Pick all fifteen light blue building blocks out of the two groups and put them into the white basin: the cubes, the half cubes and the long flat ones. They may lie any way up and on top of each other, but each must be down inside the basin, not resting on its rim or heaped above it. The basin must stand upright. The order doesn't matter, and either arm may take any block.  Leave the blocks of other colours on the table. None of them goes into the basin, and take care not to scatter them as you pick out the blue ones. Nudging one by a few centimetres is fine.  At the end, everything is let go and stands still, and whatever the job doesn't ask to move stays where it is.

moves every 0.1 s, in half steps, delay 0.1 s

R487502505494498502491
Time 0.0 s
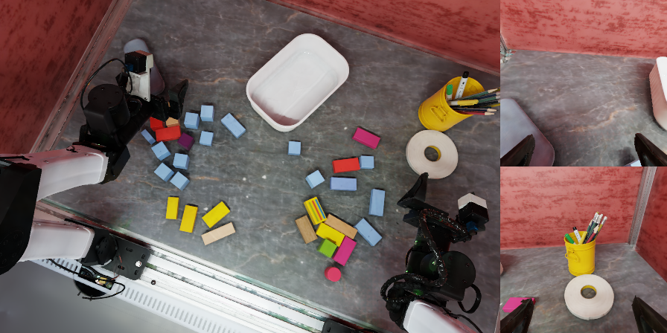C577 R604661282544512589590503456091 L463667341538536585592491463091

R473504512488496502491
R450504520481492505486
R438500529476492505491
R435504532470494507486
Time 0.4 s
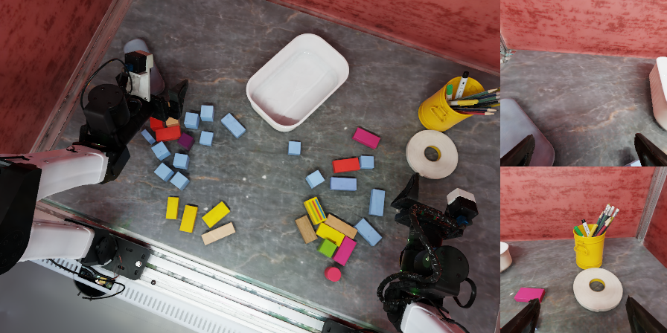C577 R596662284538519591592502462074 L463667341538536585592491463091

R436518530464496507491
R438528523459498509486
R439528520459498509490
R439524518459498509486
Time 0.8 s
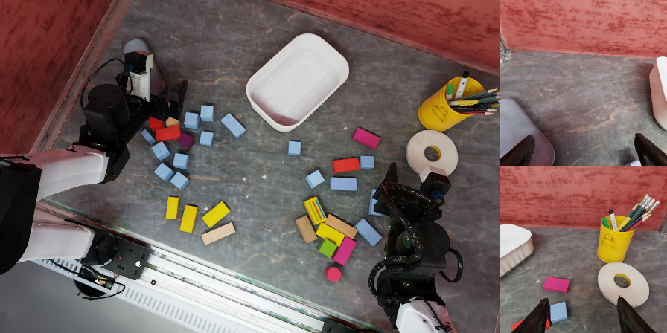C577 R583664290530535589595498468056 L463667341538536585592491463091

R439520518460498508491
R437518519462498507495
R435520520462496507500
R435526520460496506500
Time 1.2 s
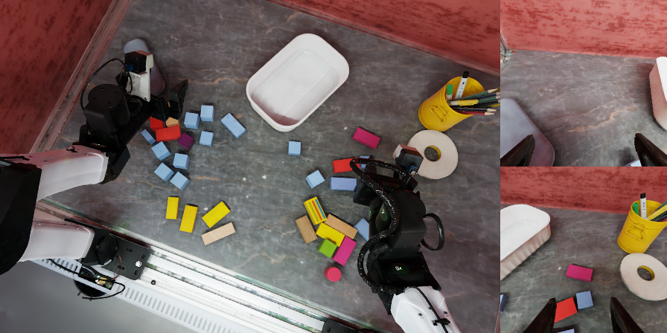C577 R571666295523551583597497475048 L463667341538536585592491463091

R436526517458496507500
R434522518460496506500
R433520516460496506500
R431522515460496506500
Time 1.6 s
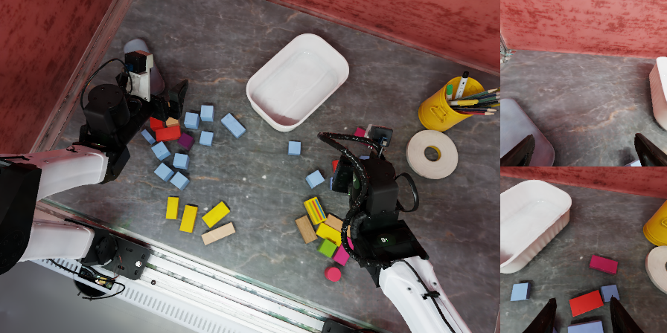C577 R559668300517566573598496481048 L463667341538536585592491463091

R430524513460494506500
R428524512460492508500
R427522510460492508500
R449518502469494507500
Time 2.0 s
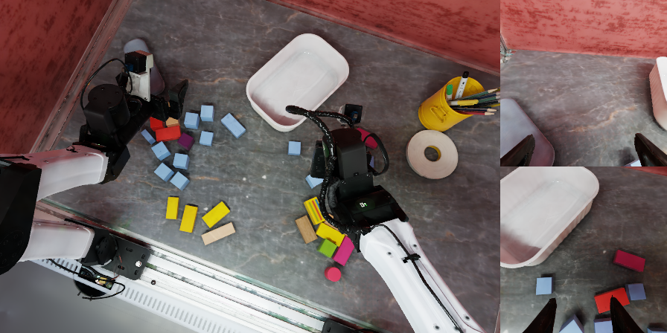C577 R547671304512578561599495486048 L463667341538536585592491463091

R454516498472496506500
R460518495474496505500
R454514502474496505500
R460510502481496505500
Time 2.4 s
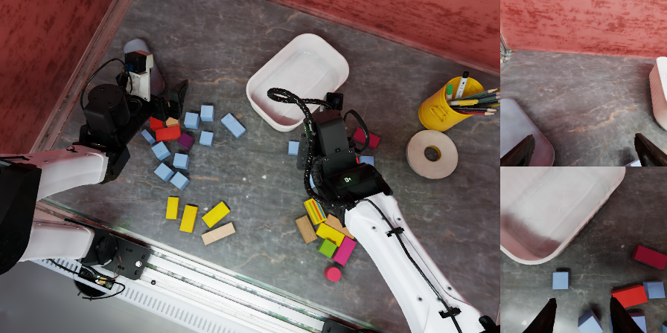C577 R540673306509585552599496489048 L463667341538536585592491463091

R471512498482496504500
R478516493486498503500
R480518497488498502500
R478518499491498503500
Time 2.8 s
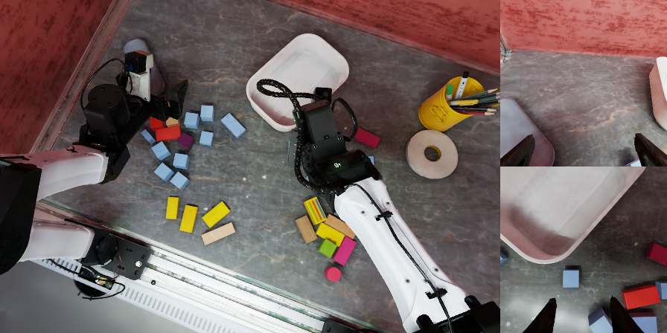C577 R537676306507588546600497491048 L463667341538536585592491463091

R479514501491498503500
R480510503492498503500
R481508505494498502500
R484506502
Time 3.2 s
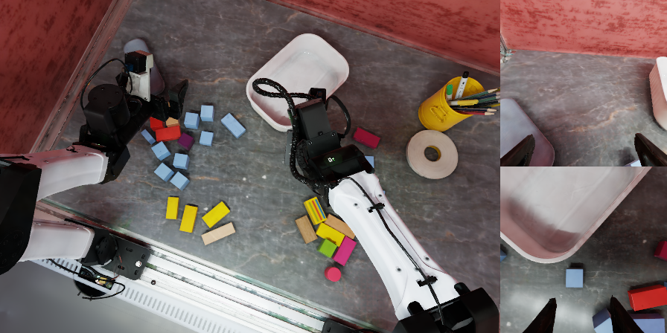C577 R535678306506590544600497492048 L463667341538536585592491463091

R487504500
R489500500
R489498500
R492498501
R492498501
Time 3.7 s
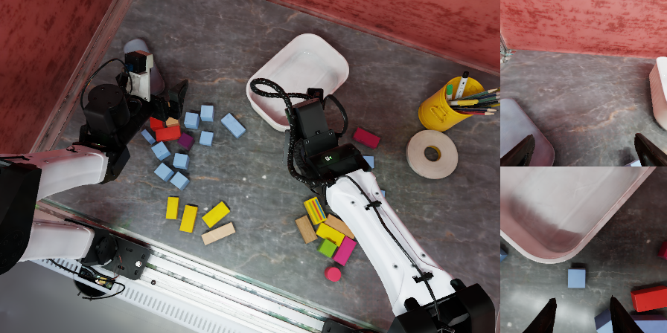C577 R535679306506590543600497492048 L463667341538536585592491463091

R492500501
R496500499
hold
hold
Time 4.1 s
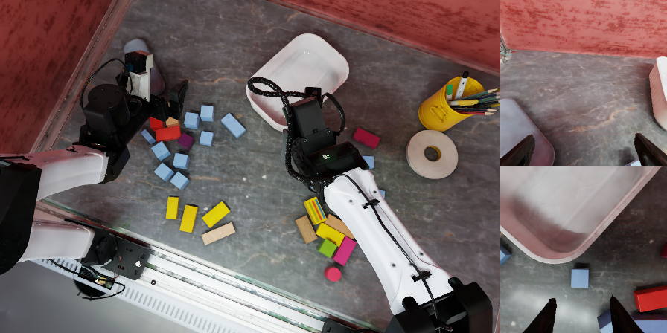C577 R534678306505590542600497493048 L463667341538536585592491463091

hold
hold
hold
R498528505
R496558508501502502500
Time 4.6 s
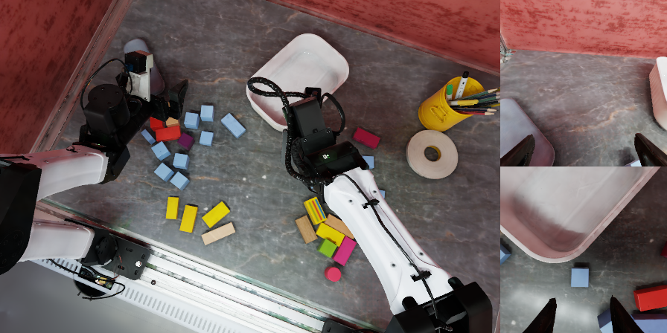C577 R534679306506590542600497493048 L463667341538536585592491463091

R495584510
R496600508
R496590506
R495570508
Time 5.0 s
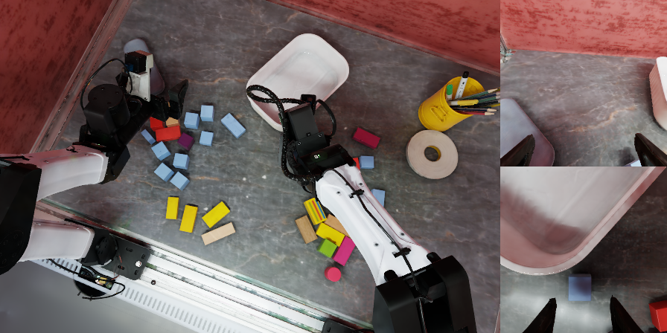C577 R533693307506592540600497492048 L463667341538536585592491463091

R495544508505502502500
R496526506505502502500
R497516503
R499510498
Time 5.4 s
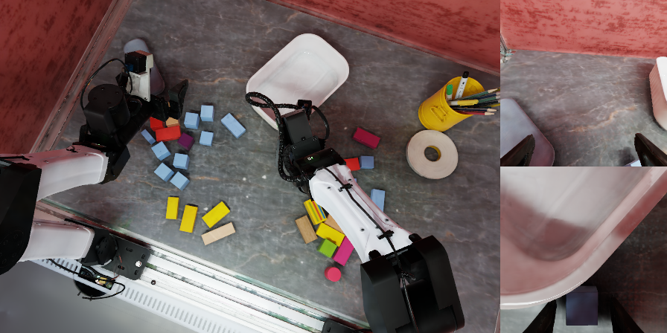C577 R532697308506591541600498491048 L463667341538536585592491463091

R502512495
R502512493
R504512492
R504514492
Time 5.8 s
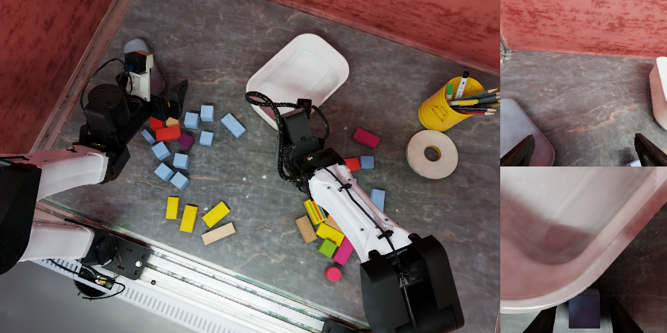C577 R532697309505591542600499491048 L463667341538536585592491463091

R504512492499500498471
R502508495499500498471
R502502499502500499484
R502502499502500499492
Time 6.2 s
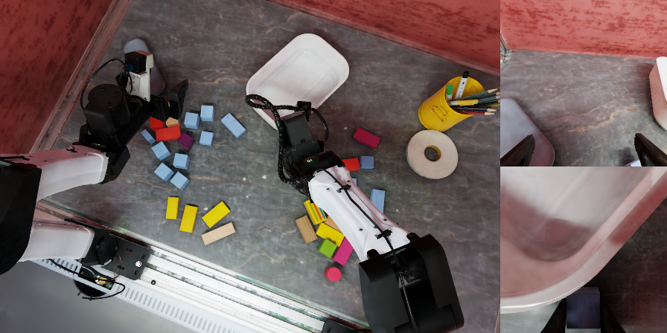C577 R532699308505591542600499491027 L463667341538536585592491463091

R504502499499500498492
R505502496499500498492
R504478494 L506502498498508505491
R504452494 L509506495495514510491
